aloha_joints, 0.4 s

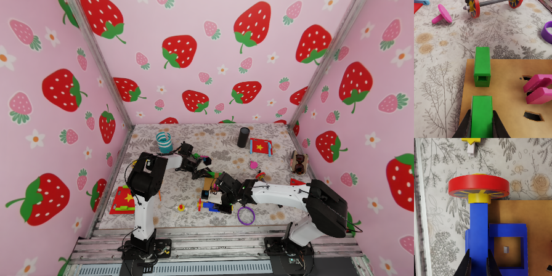R joints 58 90 50 -23 -12 -24, 161 9 53, 5 49 -87, 99 -12 0, 16. L joints -21 118 69 -19 56 64, 334 30 46, -10 -85 -51, -99 11 0, 20. Camera -132 66 863, 67 -2 -74, -2 -100 1
[-0.368, 2.066, 1.203, -0.324, 0.980, 1.123, 0.21, 1.005, 1.576, 0.865, -0.401, -0.217, -0.420, 0.17]

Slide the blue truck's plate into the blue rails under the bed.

[-0.369, 2.066, 1.203, -0.323, 0.979, 1.122, 0.13, 0.969, 1.601, 0.896, -0.424, -0.232, -0.463, 0.00]
